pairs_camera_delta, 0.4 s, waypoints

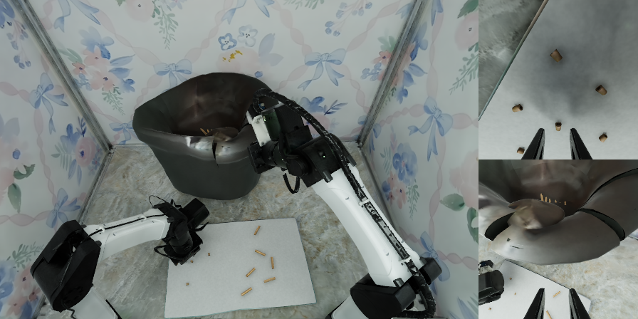R 45 -21 673, -34 -7 94, 89 -36 29, 24. L -163 312 858, 4 66 75, 74 -53 42, 25. Camera 876, -4 -66 -75

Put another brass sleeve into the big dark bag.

R: position x=+48 y=+152 z=+23 rotation rx=-19.0 ry=+11.3 rz=+4.3 grip=+1 | L: position x=+0 y=+0 z=+0 rotation rx=+0.0 ry=-0.1 rz=+0.1 grip=+1
